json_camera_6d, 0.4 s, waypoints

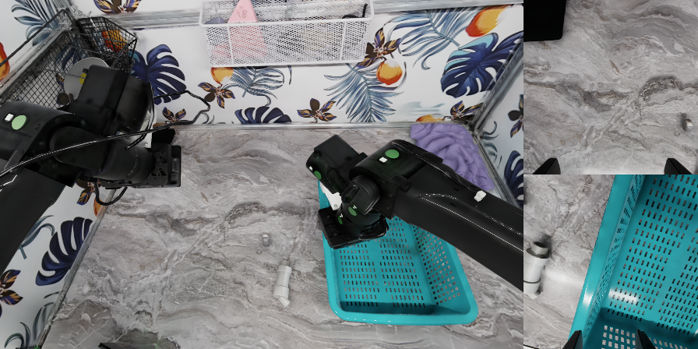R 155 117 554, 4 48 88, 96 -25 9, 36. L -189 -5 518, 2 11 99, 100 -4 -2, 70. Camera 692, -9 -62 -78
{"right": {"position": [0.155, 0.117, 0.554], "rotation": [-0.262, -0.841, 0.474, 0.964, -0.249, 0.091], "gripper": 0.036}, "left": {"position": [-0.189, -0.005, 0.518], "rotation": [-0.034, -0.993, 0.110, 0.999, -0.036, -0.017], "gripper": 0.070}}

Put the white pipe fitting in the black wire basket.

{"right": {"position": [0.213, 0.123, 0.528], "rotation": [-0.331, -0.869, 0.368, 0.944, -0.303, 0.134], "gripper": 0.037}, "left": {"position": [-0.074, 0.102, 0.553], "rotation": [0.084, -0.913, 0.398, 0.995, 0.054, -0.084], "gripper": 0.070}}
